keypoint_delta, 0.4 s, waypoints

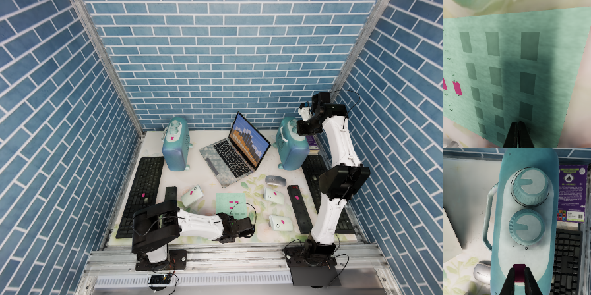R 383 626 621, -4 89 46, 99 0 10, 11. L 26 869 259, 5 91 42, 3 42 -91, 0. Camera 884, 0 77 64, 100 0 0

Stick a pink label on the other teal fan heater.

R502503499510498507490498505 L500505499500502494500503494
